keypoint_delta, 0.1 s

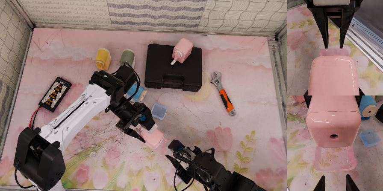R 94 763 86, -61 63 48, 63 1 78, 29. L 14 731 149, 65 58 -50, -62 1 -79, 54. Camera 911, 0 94 35, 100 0 0

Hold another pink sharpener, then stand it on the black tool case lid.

R490501507504499504498499497 L500500500525500532474500467
